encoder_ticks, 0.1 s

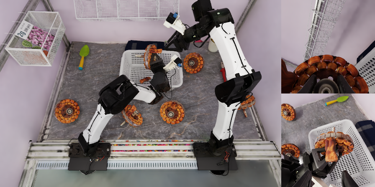R joints 17 114 134 -81 -40 -40, 389 -76 329, 18 73 -66, 93 -34 -12, 44. L joints -54 129 74 77 -64 88, 424 -24 218, 97 20 16, 22 -35 -91, 31. Camera -189 42 872, 51 1 -86, 0 -100 -2
2238,3345,3578,1126,1594,1593,44,1432,3513,2895,2920,1317,3046,31

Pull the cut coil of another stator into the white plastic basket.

2238,3345,3582,1126,1596,1595,43,1431,3503,2897,2912,1305,3043,0
